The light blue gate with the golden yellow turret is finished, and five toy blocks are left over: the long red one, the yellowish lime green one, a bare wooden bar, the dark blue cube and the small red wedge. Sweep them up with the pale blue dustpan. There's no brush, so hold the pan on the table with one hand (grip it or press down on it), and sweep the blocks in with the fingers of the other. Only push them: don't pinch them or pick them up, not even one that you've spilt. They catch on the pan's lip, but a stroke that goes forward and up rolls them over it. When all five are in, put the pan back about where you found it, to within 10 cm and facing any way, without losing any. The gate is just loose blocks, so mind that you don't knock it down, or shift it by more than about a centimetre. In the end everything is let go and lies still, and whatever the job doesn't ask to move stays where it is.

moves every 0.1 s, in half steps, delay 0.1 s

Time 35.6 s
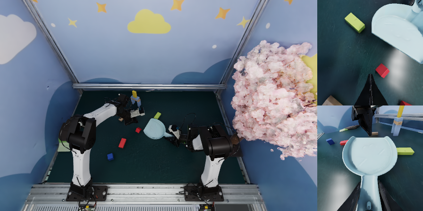C553 R512717351412534532537509592032 L464713373552585508519497402000

R458456482520494507490 L450474448504512495500
R461456488522498506490 L451474445504512495500
R458452491524500505490 L449478434503514496500
R447454479524498505490 L439482420501514497500
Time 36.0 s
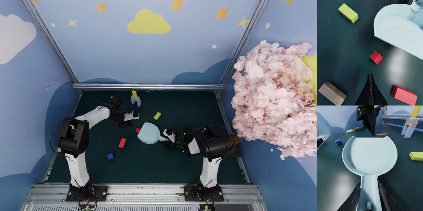C553 R504717344410534528533510594032 L455713366551586507516499401000

R456452488522498506490 L449480434501512497500
R459448493520500498490 L451480433501512497500
R458448494519500489490 L450484427498514497500
R450452485516498484490 L443490415496514497500
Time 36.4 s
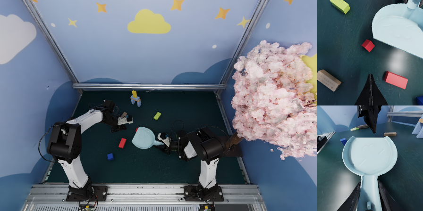C553 R496716337410537524529508595032 L446712359550586507512501401000

R456466483508496473490 L448490419496514497500
R469478494502498462490 L458490425496516497500
R479482503501498453490 L469494433495518498500
R487490501498498448490 L473500435496518500500
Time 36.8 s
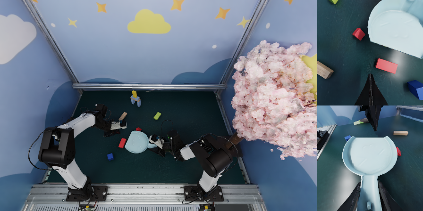C553 R487713332416551518525506597032 L438712352549587505507501400000

R499508498499498457490 L481516442495514498500
R511518499501500469490 L488524450495510498500
R515516506504500482490 L491526464496506497500
R505504513509500491490 L492522474
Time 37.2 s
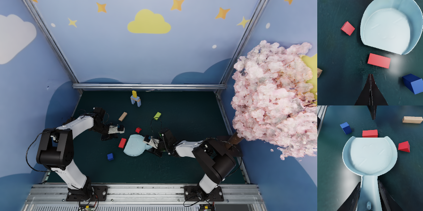C553 R487718330428568514525507597032 L436715346548588500502499400000

R496494518511498499490 L493520479
R495492516511498499490 L494520478496504497500
R497496515508500498490 L496522477495504498500
R498500513508500498490 L495524475495502498500
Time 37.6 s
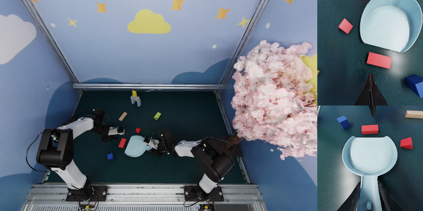C553 R487719330428568514524505597032 L436717347548587502501502400000

R500502512505500497490 L494526473495502498500
R501502511505500497490 L494522473493502499500
R503500510 L495516475493502499500
R504500507 L496510477493502499500
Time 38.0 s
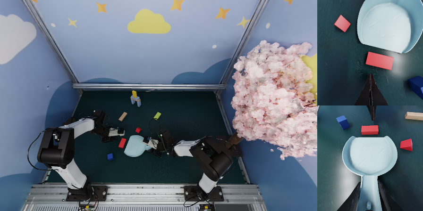C553 R486719331428568515523503597032 L436720346548587502501502400000

R506500506 L495508475495502498500
R506500506 L495506475493502499500
R506498506 L494506473492500498500
R506498506 L496504477493500499500
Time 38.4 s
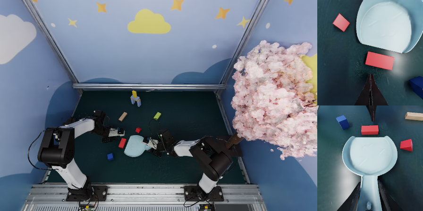C553 R486719331428568515523502597032 L435721346548588502500502400000

R506498506 L496502481495500498500
R505498504 L500498488
R504498503 L502496495
R504498503 L501494497
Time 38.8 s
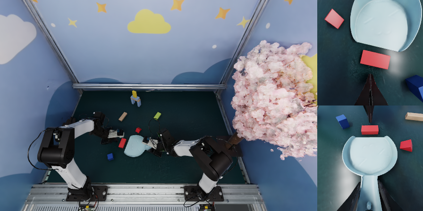C553 R486719331429569515522502597032 L435722343548588499500499400000

R504498503 L502494499
L503494501
L503494501
L503494501
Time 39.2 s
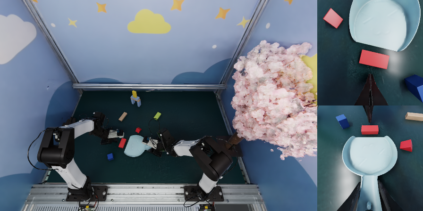C553 R486719331429569515522502597032 L435721343548588499500499400000

L503496501
L503498501
hold
hold
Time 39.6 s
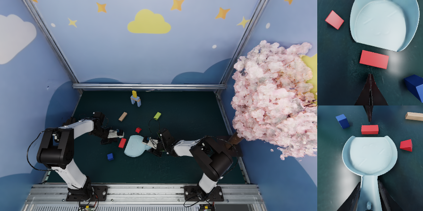C553 R486719331429569515522502597032 L435721343549587499500499400000

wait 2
R498500501499500498490 L513504499
L526508497
L535508497
L540504498
L538500502
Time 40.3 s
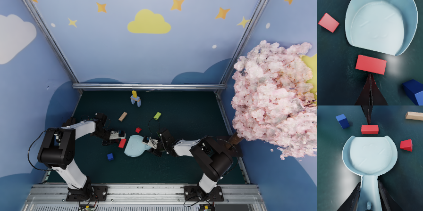C553 R486719331429569515522502597032 L439722341549587497499498400000

L537498504
L529488507
L520478507
L525468504
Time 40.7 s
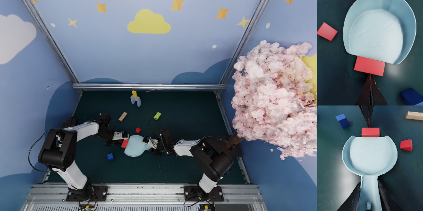C553 R486719331430569515522502597032 L443721340549587499500499400000

L531464501
L537466500
L538470499
L540488498
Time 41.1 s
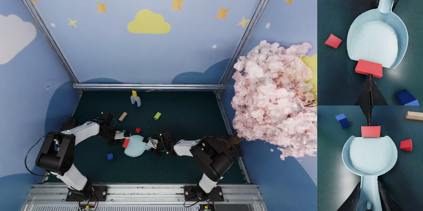C553 R486719331430570515522502597032 L448717339549587499499500400000

L541504500
L542512502
L541520500
L529522502
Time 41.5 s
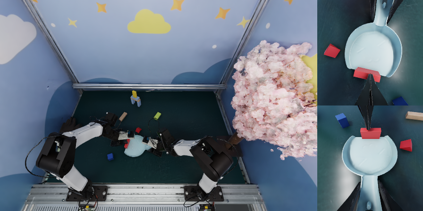C553 R486719331430570515522501598032 L454715338550586499499499400000

L513514502498496505500
L502508503498496505500
L497502504498496505500
L497496504499496507500
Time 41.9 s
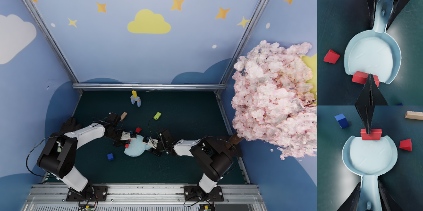C553 R486719331430570515523502597032 L456715337551586499499499400000

L498490505499496507500
L499484510501498506500
L500478512503498505500
L500480516505498504500
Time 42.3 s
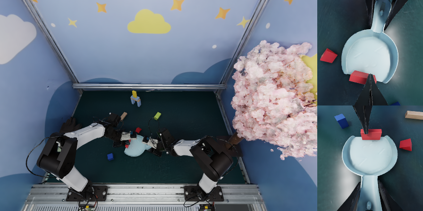C553 R486719331430570515523502597032 L456715336550586496500496400000

L500486516507498505500
L500490516507498505500
L500494516506498503500
L500494516505498504500
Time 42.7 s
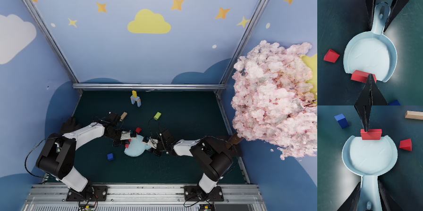C553 R486719331430570515523502597032 L456713337550586497500497400000

L500494516506498506500
L501494513505500504500
L500498509
L498500505
hold
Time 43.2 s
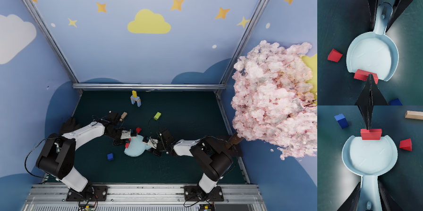C553 R486719331430570515523502597032 L456712338549587499501498400000

hold
hold
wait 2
R500498500 L471500498500498500500
L442494498
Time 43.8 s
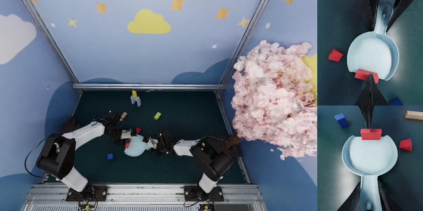C553 R486719331430570515523502597032 L456712338549587499500499400000

R500496500 L417490496500496500500
R500496500 L432490490
R498482501501496506490 L435492474499502498500
R494468501502494512490 L432496465496502497500
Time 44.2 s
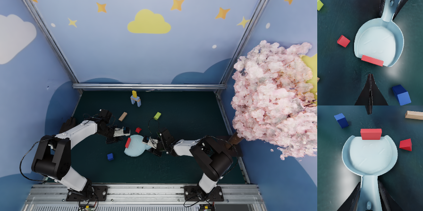C553 R486719331430570515523502597032 L444710341548588504505501400000

R491462500504492516490 L435500461
R485454502506488531490 L446498461496502497500
R479448503509482545490 L467498457497504495500
R468444504514478558490 L471498452497502495500
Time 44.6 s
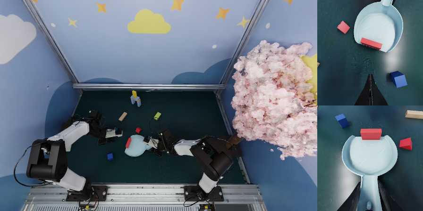C553 R488719331427567513522505597032 L434710338546589504507501400000

R456438507518476568490 L469500453497500495500
R443438509519470570490 L464500449497498495500
R436430513520466572490 L461500444497498495500
R426424516518456556490 L457502428497496495500
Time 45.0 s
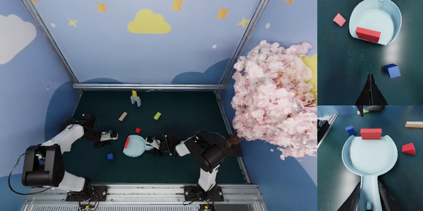C553 R484721331413549507514510599032 L427710333546589506510501401000

R421420519519448542490 L457502416497494495500
R435420516519456530490 L477504430494498494500
R456442499516460507490 L491504443494500494500
R476474481507464484490 L499506453494502494500
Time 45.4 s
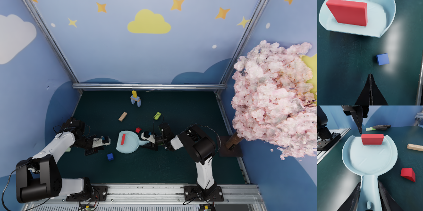C553 R474714337408538496497504600032 L420709325545589508515502401000

R482482480507468468490 L504508450494500494500
R485478481511470462490 L505506451496498493500
R493484479512474456490 L508510457497498495500
R501488481513476454490 L509516458494496494500
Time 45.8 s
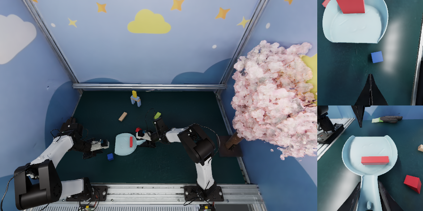C553 R471715337418556485485504599032 L419710320545589509516502401000

R502494483511480466490 L511528466494496494500
R504502486509486479490 L509536475496498493500
R504512486505490488490 L507538484
R500510491504492495490 L507534492
